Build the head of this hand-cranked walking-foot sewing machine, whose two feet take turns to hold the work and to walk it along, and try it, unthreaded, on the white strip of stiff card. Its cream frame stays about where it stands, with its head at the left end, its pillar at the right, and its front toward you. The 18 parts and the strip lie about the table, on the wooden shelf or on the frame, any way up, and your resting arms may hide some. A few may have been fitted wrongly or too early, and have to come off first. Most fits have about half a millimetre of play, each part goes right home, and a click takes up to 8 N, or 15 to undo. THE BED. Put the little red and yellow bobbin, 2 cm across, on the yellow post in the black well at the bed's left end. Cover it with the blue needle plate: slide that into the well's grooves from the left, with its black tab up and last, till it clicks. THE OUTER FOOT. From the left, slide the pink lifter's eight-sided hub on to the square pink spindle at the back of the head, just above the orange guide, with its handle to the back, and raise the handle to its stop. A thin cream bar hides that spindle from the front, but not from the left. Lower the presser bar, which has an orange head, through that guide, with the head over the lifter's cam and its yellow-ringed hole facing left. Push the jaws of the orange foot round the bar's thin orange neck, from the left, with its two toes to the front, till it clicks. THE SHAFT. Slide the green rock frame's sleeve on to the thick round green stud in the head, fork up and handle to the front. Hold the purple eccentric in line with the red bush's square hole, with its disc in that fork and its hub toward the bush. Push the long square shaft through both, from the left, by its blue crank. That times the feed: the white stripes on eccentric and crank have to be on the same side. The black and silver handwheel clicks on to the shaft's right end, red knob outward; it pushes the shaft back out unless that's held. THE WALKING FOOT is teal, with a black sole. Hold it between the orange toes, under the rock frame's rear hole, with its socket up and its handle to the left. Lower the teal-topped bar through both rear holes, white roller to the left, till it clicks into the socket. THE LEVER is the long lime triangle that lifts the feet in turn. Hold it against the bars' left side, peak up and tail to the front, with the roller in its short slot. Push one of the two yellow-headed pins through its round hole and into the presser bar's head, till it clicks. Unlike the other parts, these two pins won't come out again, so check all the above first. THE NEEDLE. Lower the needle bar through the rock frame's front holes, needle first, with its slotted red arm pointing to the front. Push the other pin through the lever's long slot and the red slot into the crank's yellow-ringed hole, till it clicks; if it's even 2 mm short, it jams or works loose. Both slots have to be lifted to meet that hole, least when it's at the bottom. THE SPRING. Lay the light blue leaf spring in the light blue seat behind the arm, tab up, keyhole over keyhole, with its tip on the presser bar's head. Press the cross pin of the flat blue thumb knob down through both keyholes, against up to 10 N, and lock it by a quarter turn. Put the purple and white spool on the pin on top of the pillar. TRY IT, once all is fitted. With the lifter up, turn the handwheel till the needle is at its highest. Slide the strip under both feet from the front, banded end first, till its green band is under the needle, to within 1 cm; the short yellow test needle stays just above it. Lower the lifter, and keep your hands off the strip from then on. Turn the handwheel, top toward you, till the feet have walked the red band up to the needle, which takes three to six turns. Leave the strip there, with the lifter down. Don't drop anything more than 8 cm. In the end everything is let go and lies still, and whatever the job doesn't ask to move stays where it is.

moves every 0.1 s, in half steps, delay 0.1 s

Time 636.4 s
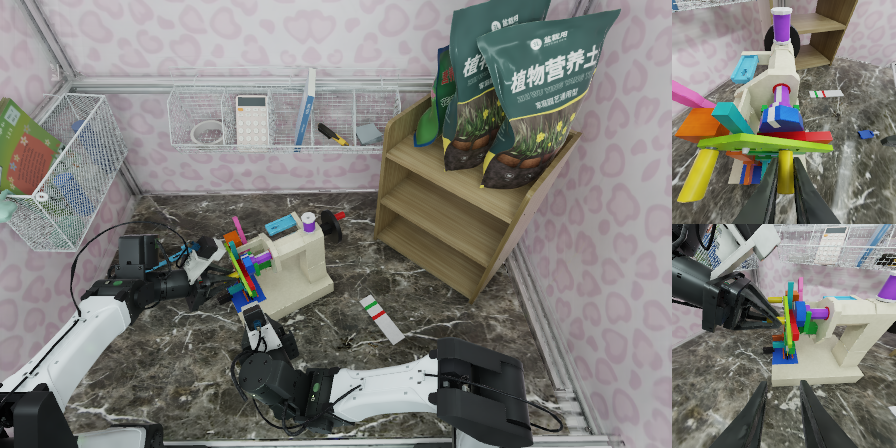C550 R461678336454523586588497548034 L449672359574550546553499415013

L504502509
L504502509
L503500504
L500500500500500500490
L500500500500500500528
L500500500500500500528
L500500500500500500521
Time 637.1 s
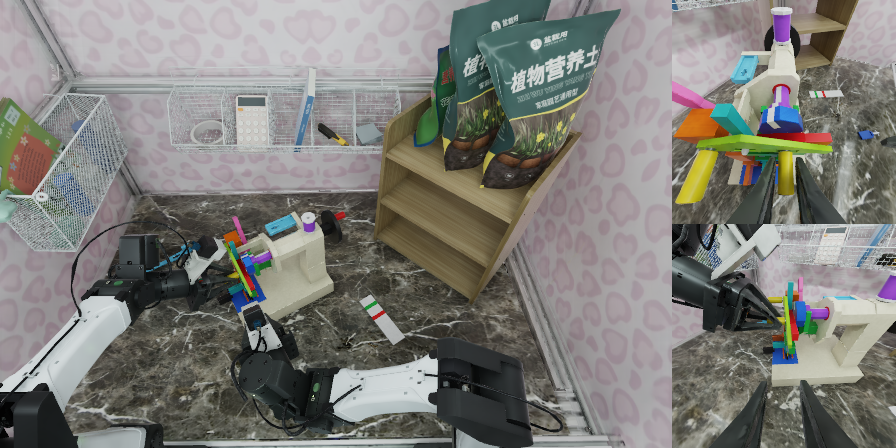C550 R461678336454523586588497548034 L449672359574550545553499415029

L496502499
L496504499
L496504499
L498504498
L498504498
L499504496
L497504496
L499504496
L500504498
L500504498
L498504498
L500504498
L500502498
L500502498
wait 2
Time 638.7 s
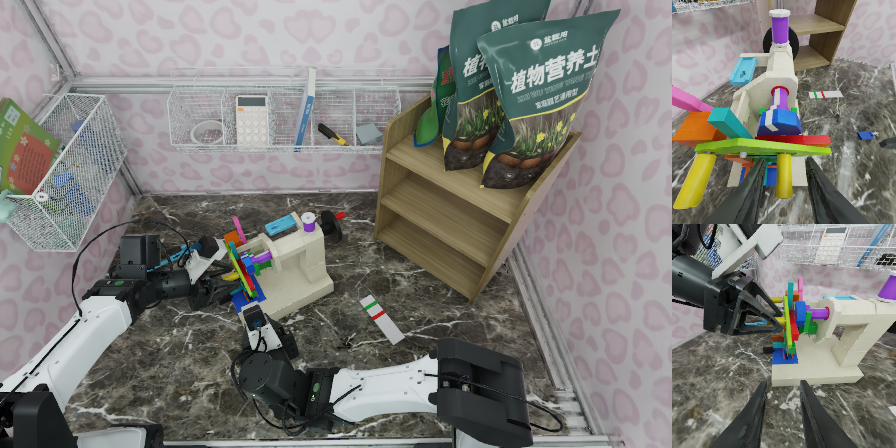C550 R461678336454523586588497548034 L450672359574550545553499415040

hold
L484494479496504499500
L470484459494508499500
L445486457502506498500
L432484464514506497500
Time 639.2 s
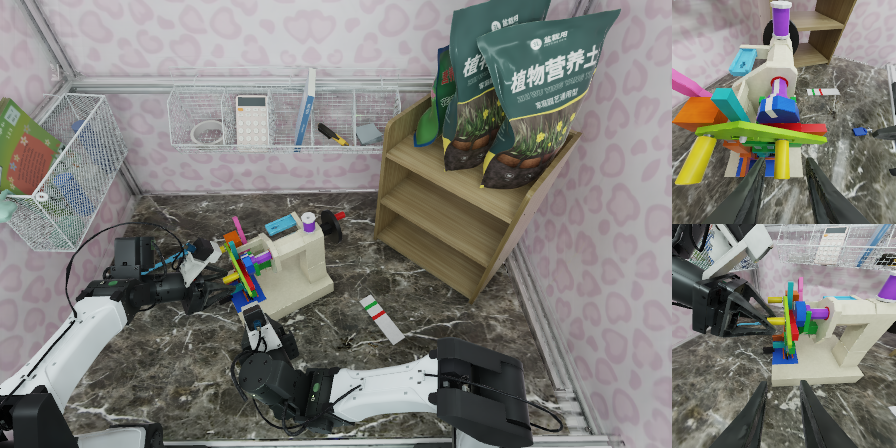C550 R461678336454523586588497548034 L446672356574551544554495416040

L438516481518504501500
L452546493519504503500
L464570501515506505500
L465580510511504504500
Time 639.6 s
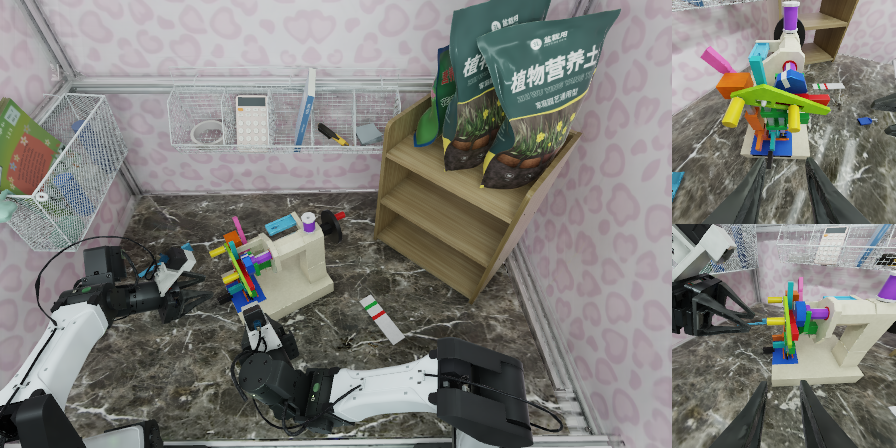C550 R461678336454523586588497548034 L436673354572549549556499417040

L465578519511504502500
L471570518511504502500
L475572519508506501460
L479572518508506501460
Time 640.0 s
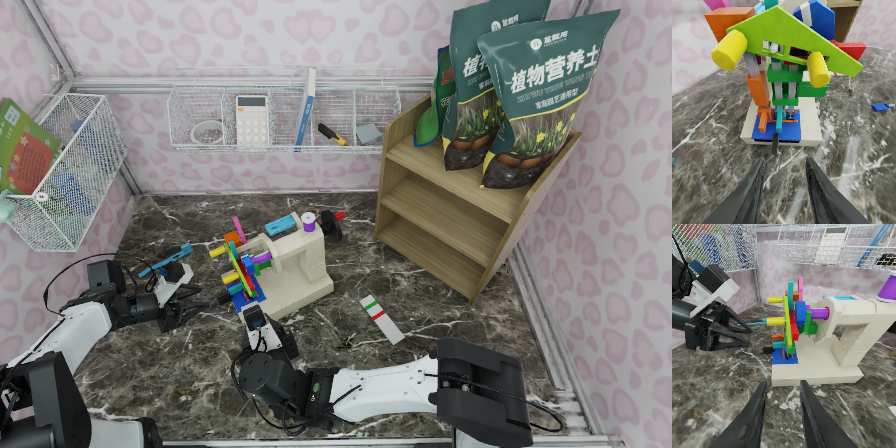C550 R461678336454523586588497548034 L429688355572550549557499418029

L486554513508506501483
L491546508508506501500
L494540509510506500500
L495534507508504499500
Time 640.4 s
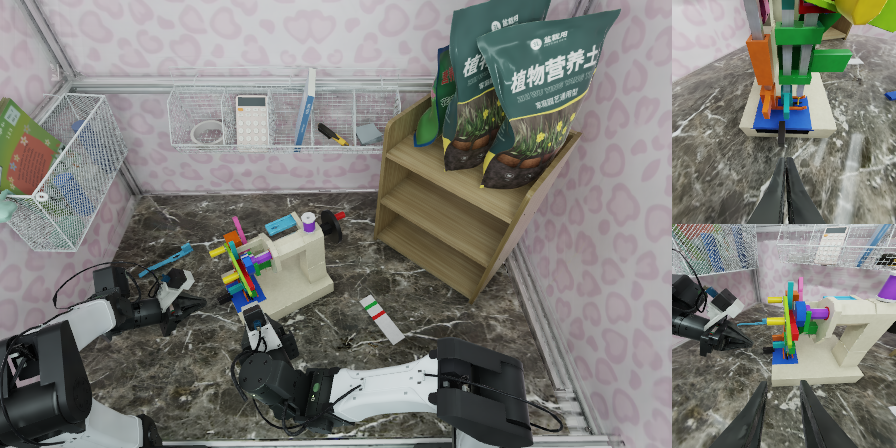C550 R461678336454523586588497548034 L427697357572550548556499417000

L494534503506504499500
L495530505506504499500
L497524505506504499500
L503524506
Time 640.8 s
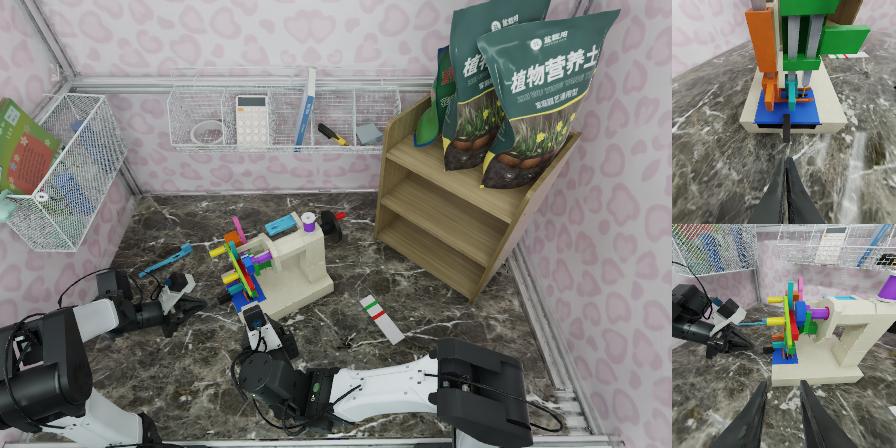C550 R461678336454523586588497548034 L426702358572550548555500417000

L508518509
L512520508
L517520503
L522516500497504496500
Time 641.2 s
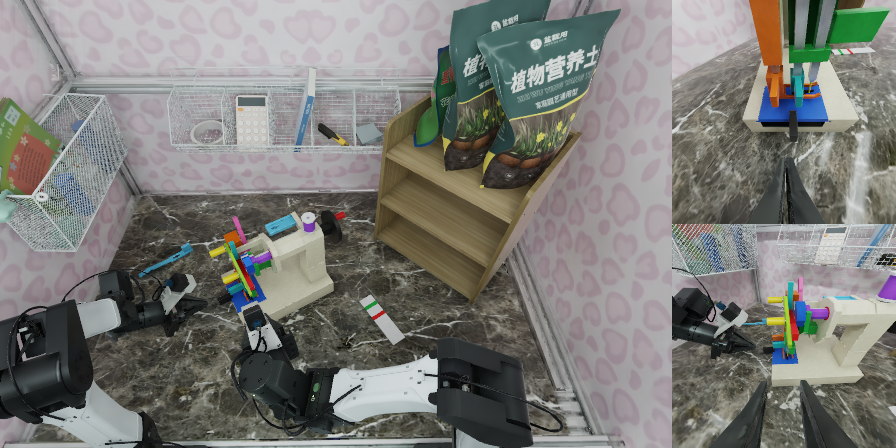C550 R461678336454523586588497548034 L425704360572549549555503417000

L526514497495504495500
L526514497493504495500
L520514496493502495500
L513514494493502497500
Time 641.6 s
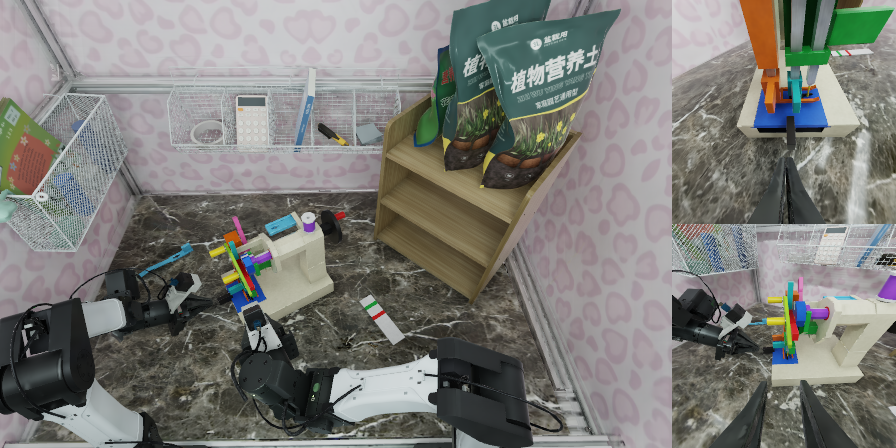C550 R461678336454523586588497548034 L428704361573548548554502416000

L509514492
L509514492
L509514492
L509514492
L507512493
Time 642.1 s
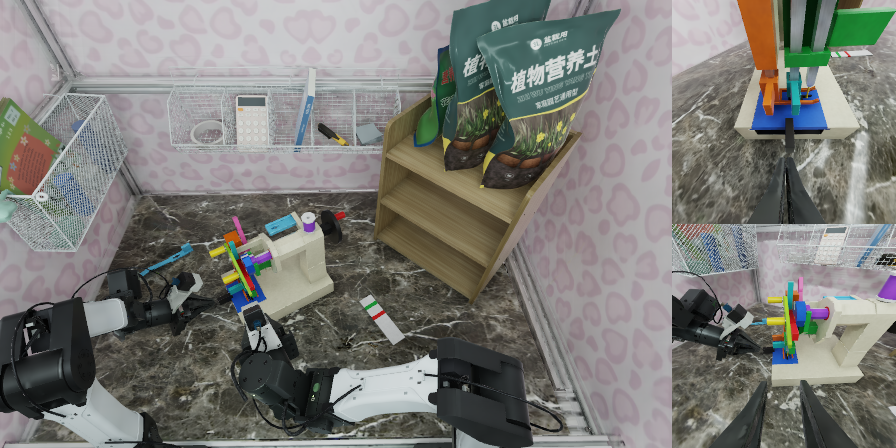C550 R461678336454523586588497548034 L429705361574549547554500416000

L503508495
hold
hold
hold
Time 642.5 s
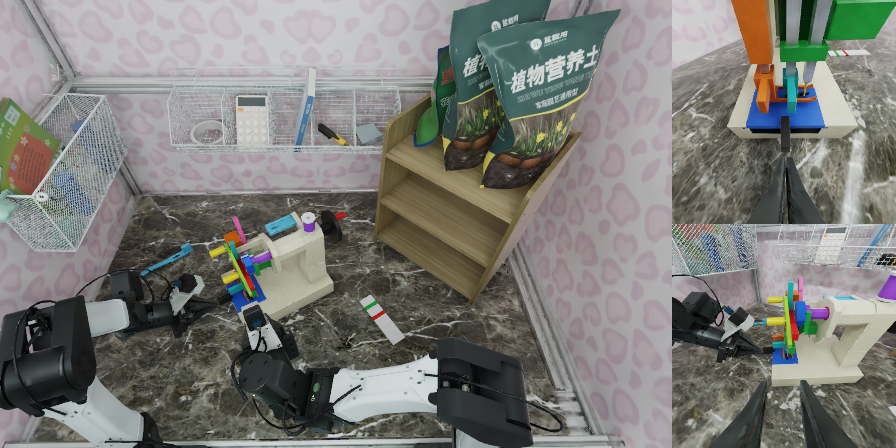C550 R461678336454523586588497548034 L429706360574549546553499415000

hold
L505498505502498500500
L510498510
L514494510504500497500
L512490510506502497500
L505492507
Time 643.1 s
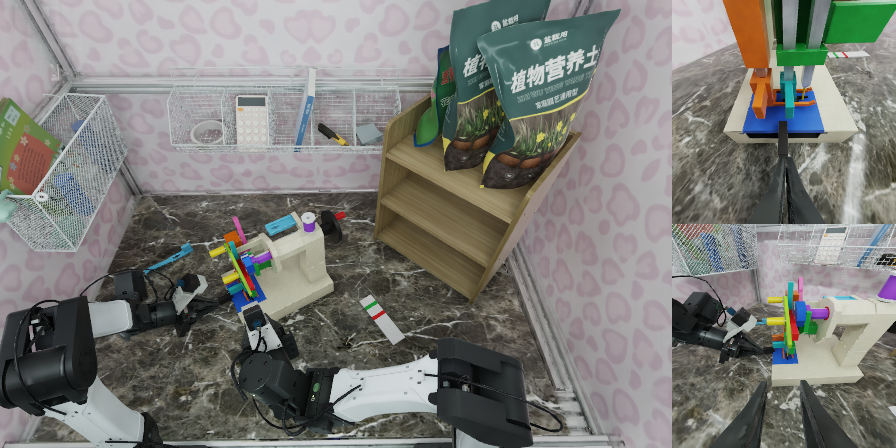C550 R461678336454523586588497548034 L431706361575548546553499415000

L512488508508504497500
L516484507509506494500
L520482507509508494500
L521480506511510494500
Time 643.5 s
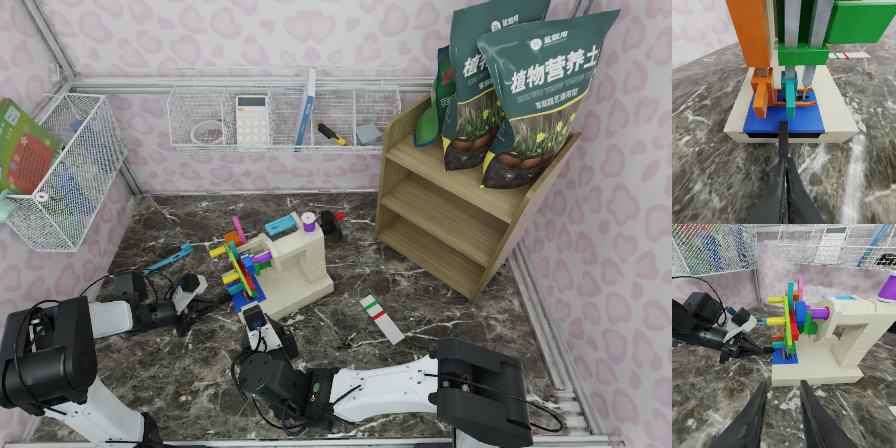C550 R461678336454523586588497548034 L431706361574548546554498416000

L521480506511510494500
L521480506511510494500
L521480506511510494500
L521480506511510494500
L521480506511510494500
L521480506511510494500
L521480506511510494500
L521480506511510494500
R511524494490494490510 L513486504508506497500
R520548488482488479510 L506492501504504499500
R533566482472482471506 L499496496502504500500
R545570480468482469500 L494500491498504500500
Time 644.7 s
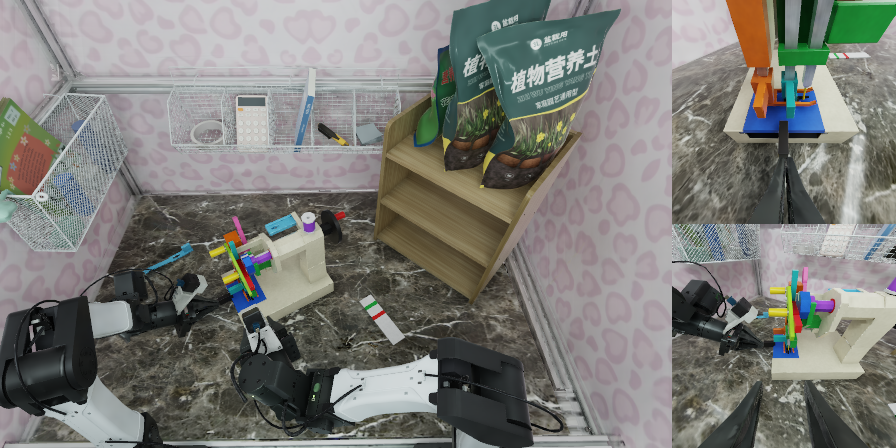C550 R462682335452529583585494551044 L431706361574548546554498416000

R557566477464484470500 L473502489498498502500
R563566476462486470500 L452500491499494504500
R568566471460488473500 L437492520501482508500
R571564469458492473500 L433484547504476511500
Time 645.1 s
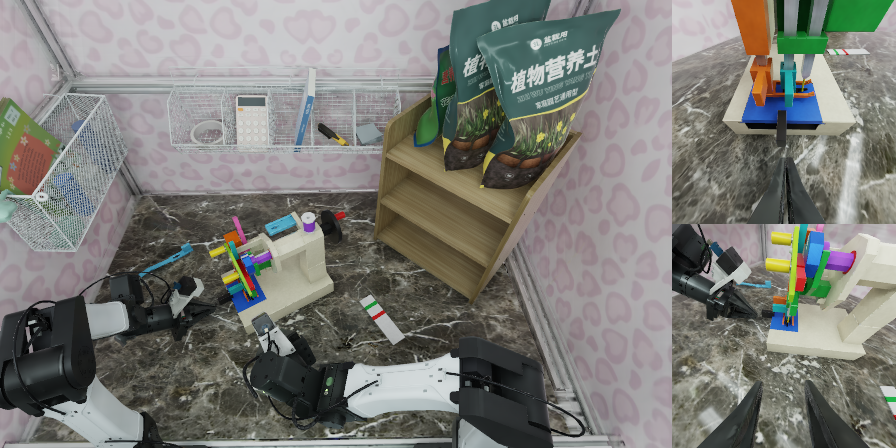C550 R469691331452549573580490559044 L428707359573549547555497417000

R556550473468494479500 L452482549504480511500
R556544471470496481500 L449478566506474513500
R560544471468498481500 L445476579506466513500
R556538473470500483500 L445476579506466513500
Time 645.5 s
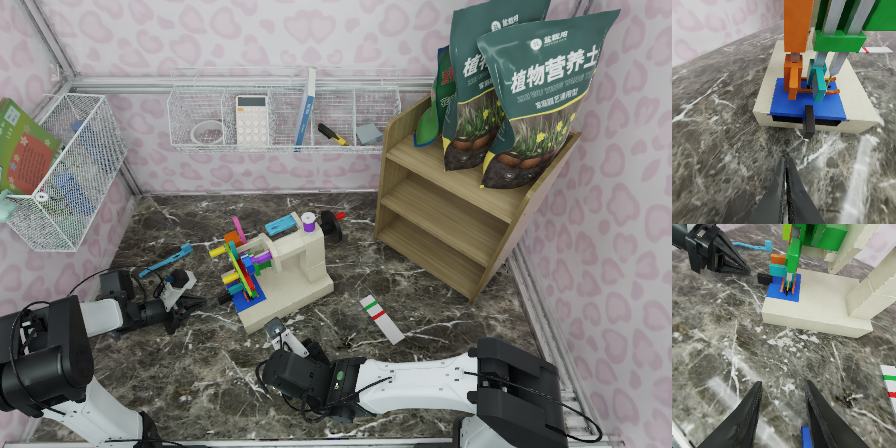C550 R477699326455564562576491564044 L422706365567552553563499422000

R564538470468500481500 L443474590508462513540
R569540465466500480500 L442474596508458511540
R562534470470502483500 L450478584508464509525
R569534465468504481500 L449478589509460506500
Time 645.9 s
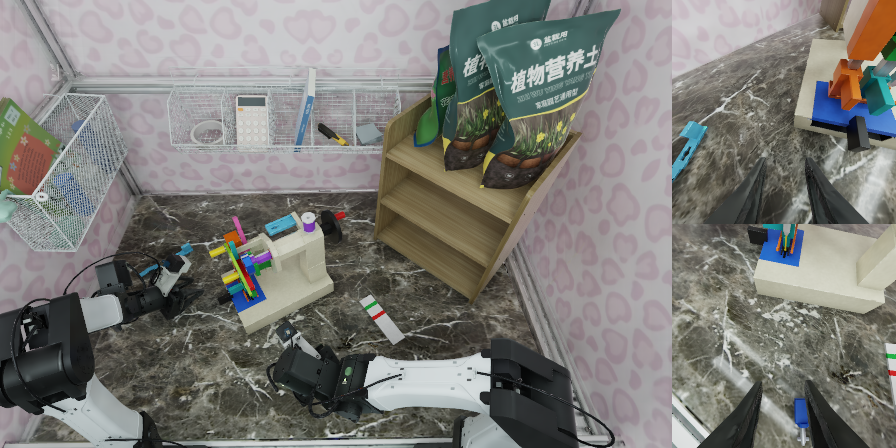C550 R485704322461576552575494566044 L416705375555554564575503434039

R574536458466504480500 L444478594511456506500
R583536452461506479500 L438482597511450504500
R585534452461508479500 L435482597511446504500
R574526460466508482500 L433480592511444502500
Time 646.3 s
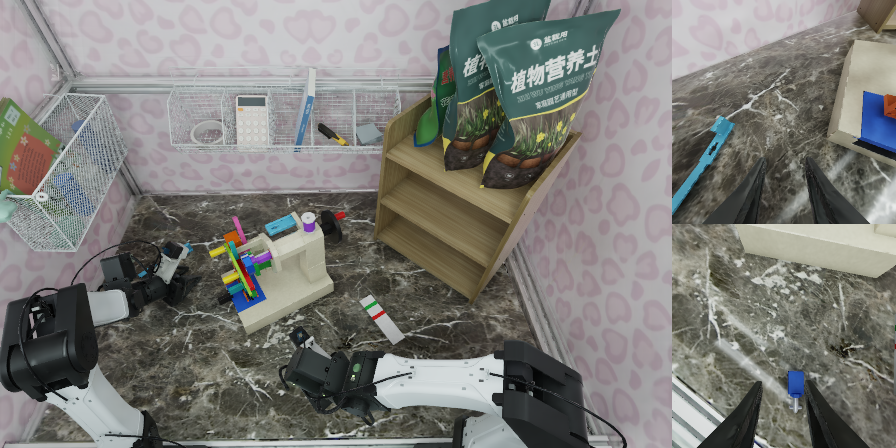C550 R494709316468586540576497565044 L411707385541555572586503449039

R561518468473508487500 L434478585512446500500
R545512478482506491500 L445474567512458500500
R532506486489504494500 L450470560512462500500
R523504492493504495500 L455466555512466500500
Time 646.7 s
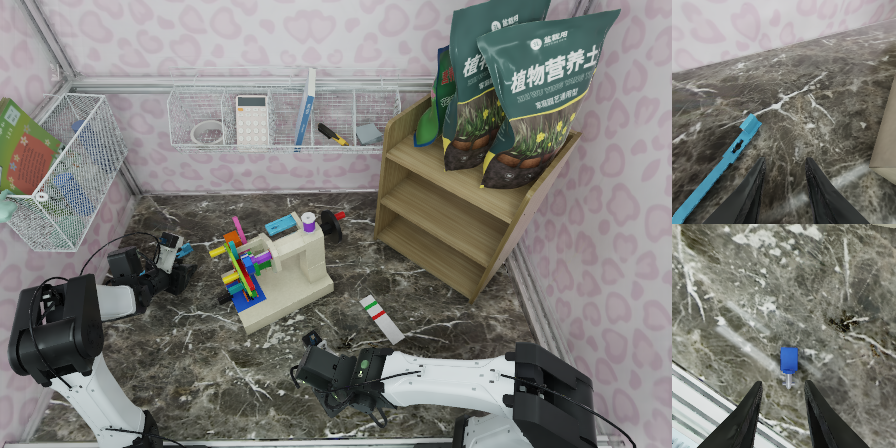C550 R500711312474591531577500564044 L405709394527556578594501466039

R519502494495504497500 L459464554513468502500
R518502497495504497500 L462468548511472502500
R516500497495504497500 L468468545511476502500
R514500497 L471466542510478500500
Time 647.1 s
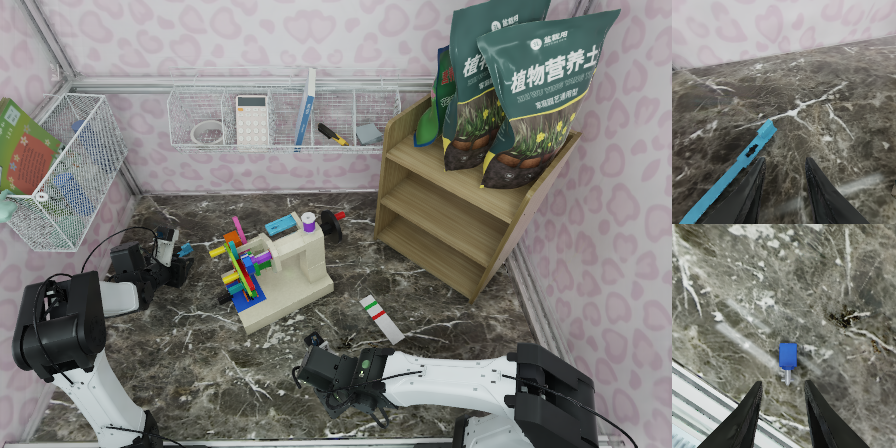C550 R502711311475592529577501563044 L402708399517555582598500479039

R510500498 L475466541512480500500
R506500499 L477464541513482502500
L477466539513484502500
L478466535513488504500
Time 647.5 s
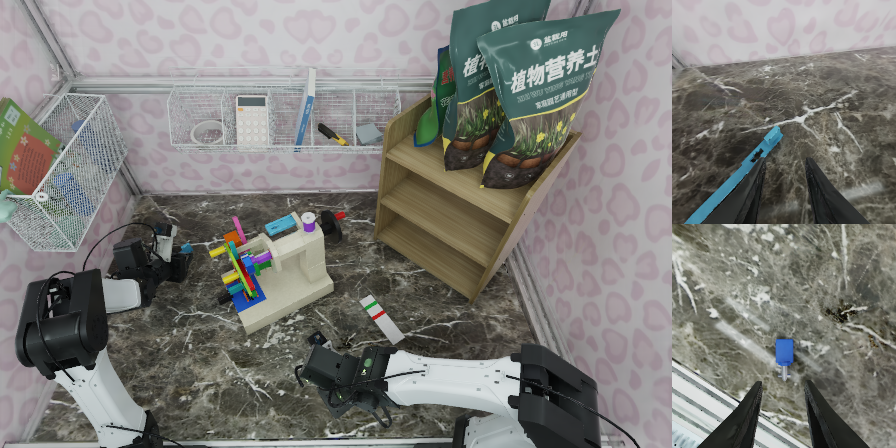C550 R503711311476593528578501562044 L400707401513555583599498486039

L479468530511490504500
L482470526511492504500
L482470524511492504500
L484472521511494504500
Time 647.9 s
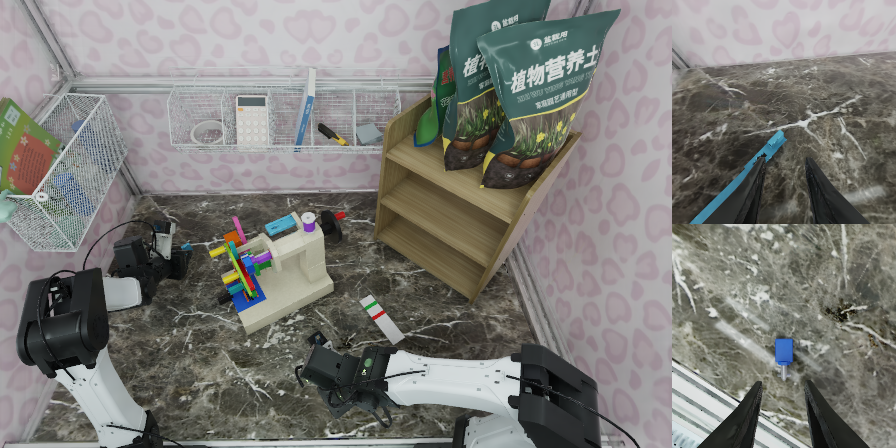C550 R503711311477593528578501562044 L400706403511554583599497488039

L484472521511494506500
L488474521509496504500
L490482514507496505500
L495492507
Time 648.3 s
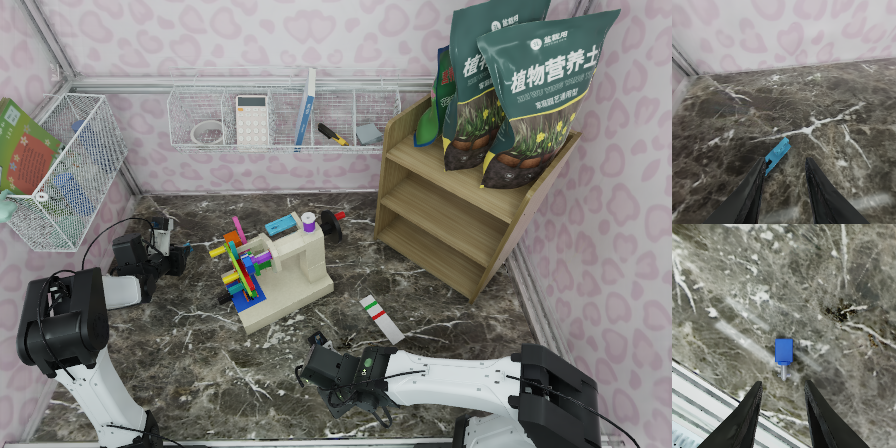C550 R503711311477593528578501562044 L398704405509552585599499490039

hold
hold
L502504498
L502504498
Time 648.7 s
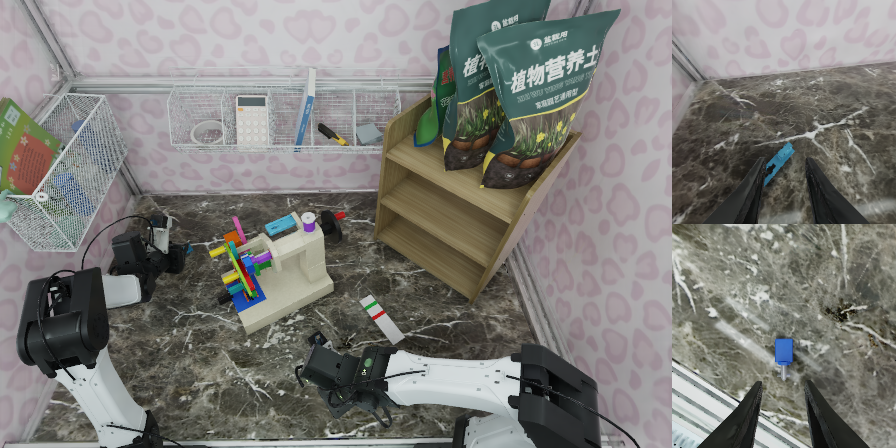C550 R503711311477593528578501562044 L397703406507550586600501491039

L502504498
L502504498
L502502498
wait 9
R489508508505498505500 L508510501500516498500
R481516516508498509500 L513518504497530496500
R479526520508498509500 L512524508497538496500
R480528522507498507500 L505522513498538498500
R482534522507498505500 L500518512500538500500
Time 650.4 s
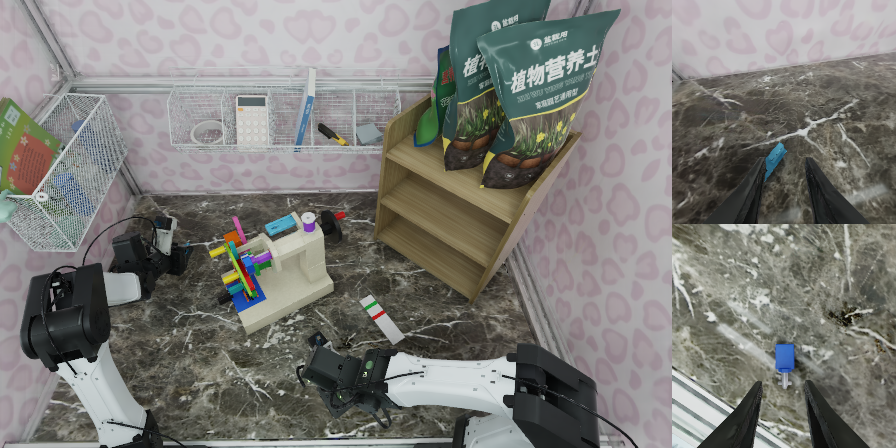C550 R502714312474592530578502562044 L400706407518552584598498480039

R485534517505496503500 L504516511500538500500
R488532514504498501500 L505518507500538500500
R490528512502498500500 L505518503500538498500
R493520507 L506518499500538498500
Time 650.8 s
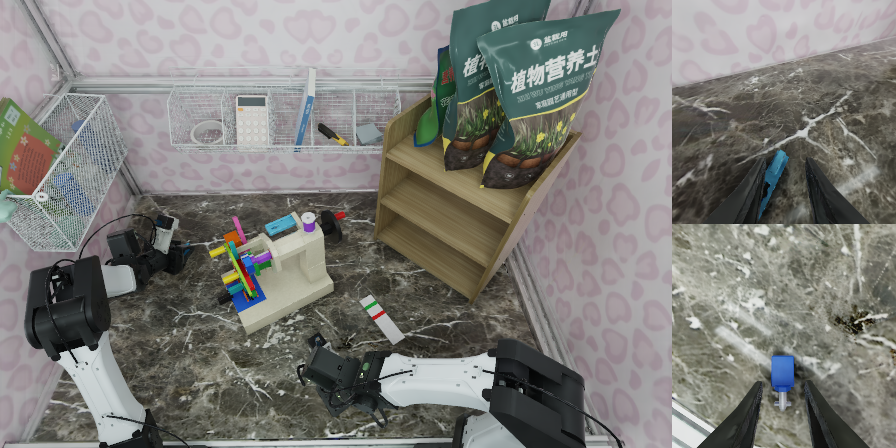C550 R501719314473591531578502562044 L400709409531552579593498464039

R497512505502498498500 L506516497500538498500
R498506502 L507516493498538498500
R498506502 L509516492497538496500
R498506502 L508516488497538496500
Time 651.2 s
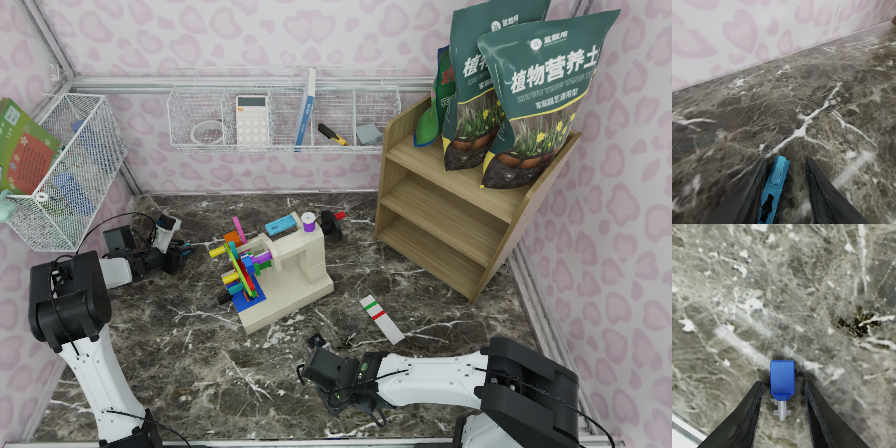C550 R501721315473591531578502562044 L400711410544552573586499449039

R498506502 L507518484497538494500
R498506500 L507516480495538495500
R498504500 L506514477495538493500
L503510481497536494500
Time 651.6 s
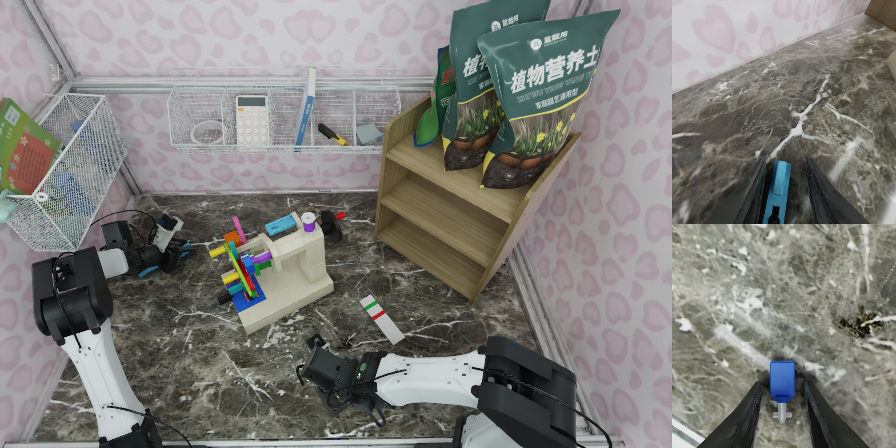C550 R501721315474591531578501562044 L401713411554553566578499437039

L501508484499534494500
L501506484499524494500
L499502484499514494500
L498498488501506494500
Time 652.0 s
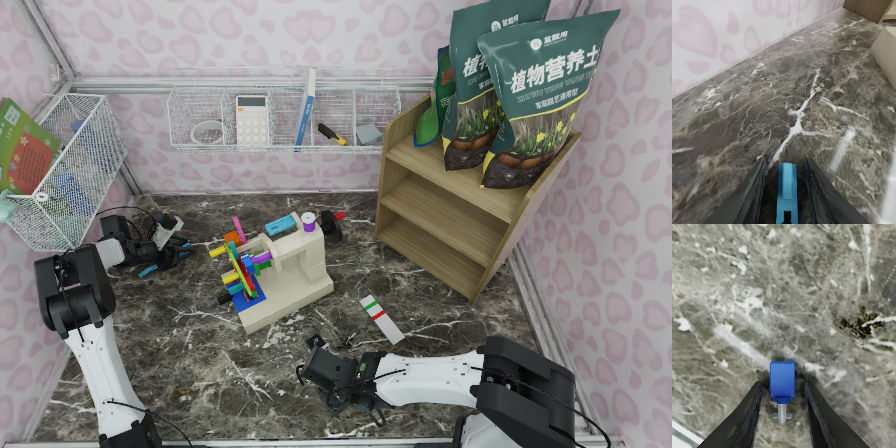C550 R501721315474591531578501563044 L401715411562553557567501426039

L493496495501502494500
L493494497501502494500
L493494497501502494500
R500498502500500500460 L493494497501502494461
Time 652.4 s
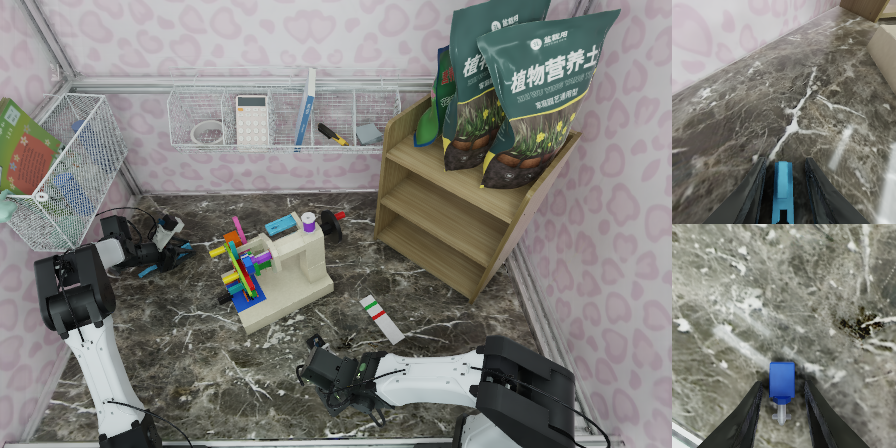C550 R501721315474591531578501563044 L401715411563554556566500425039

R500498502500500500460 L493496495501502494461
R498498500498500500478 L493496495501502494483
R498498498498500500478 L495504493499502494493
R498498498498500500478 L499502494499502494493
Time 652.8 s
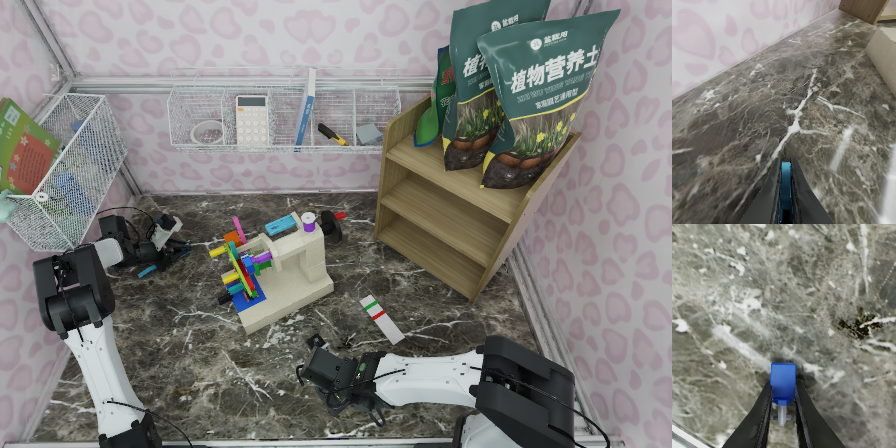C550 R501721315474591532578500563023 L400714411564552557566501425008

L501502496499500496493
L501504496
L502504498
L502504498
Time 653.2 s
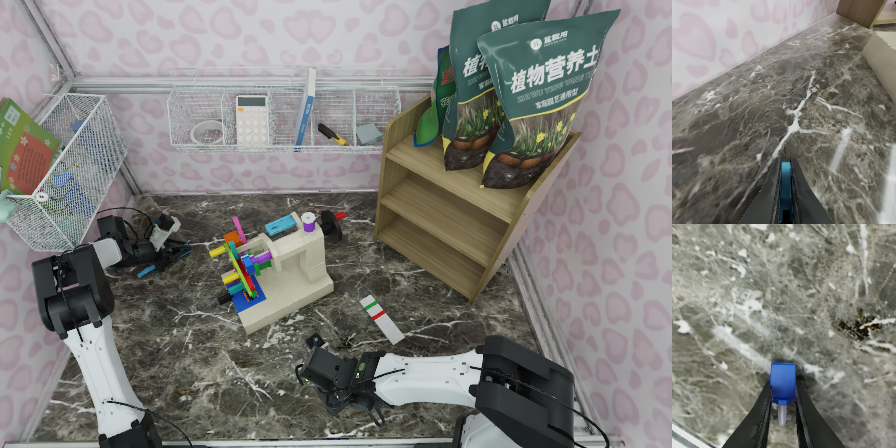C550 R501721315474591532578500563023 L400714411565551556566500425008

L502504498
L502504498
L502504498
L502504498
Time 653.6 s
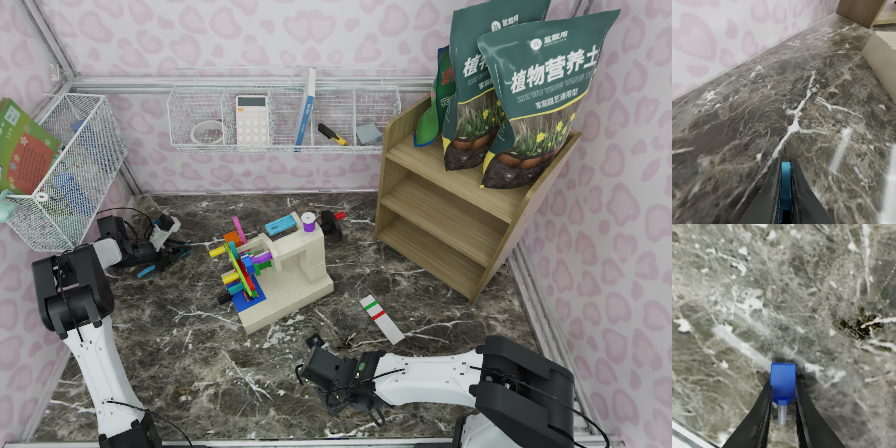C550 R501721315474592531578501563023 L400714411565551557566500425008

hold
L502504498
L502504498
L502504498
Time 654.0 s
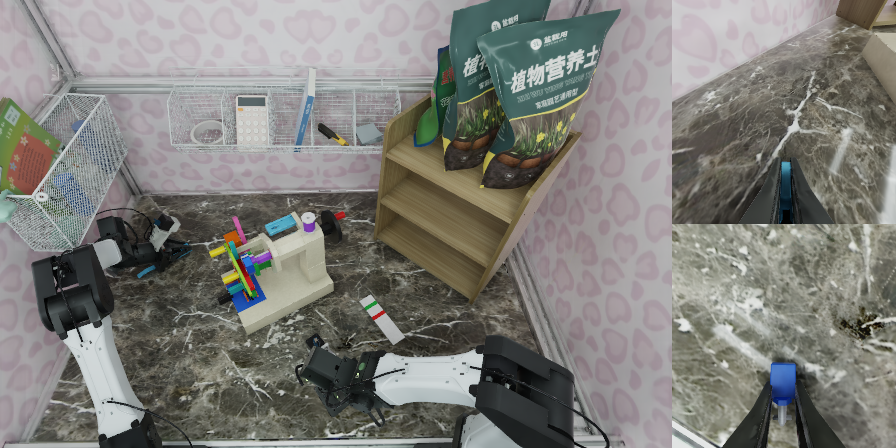C550 R501721315474592531578501563023 L400714411565550557566500425008

L502504498
R508484499499500496490 L510496500
R514468497501500494490 L519490503
R502444512508502501490 L533480502
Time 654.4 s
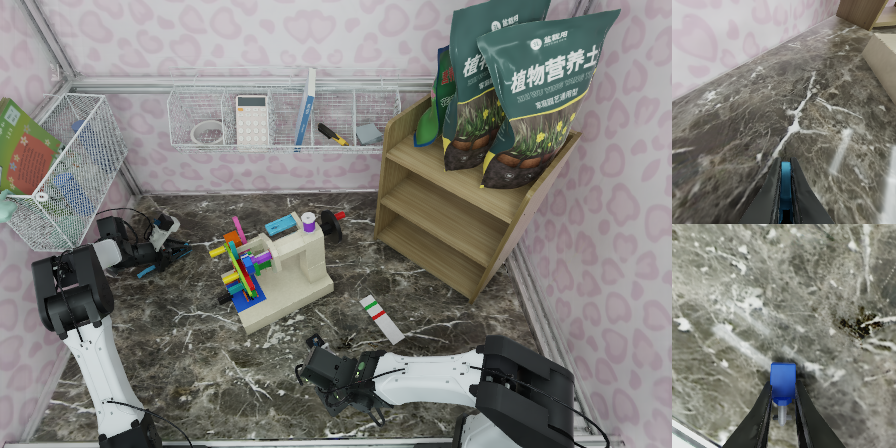C550 R501721315475592531578500563023 L400714411565550557566500425008

R491426526516504509490 L545470502501498504493
R489436528518506511490 L547468502
R486444537523508512490 L561456501501498506493
R487452541525510514490 L565442502501496506493
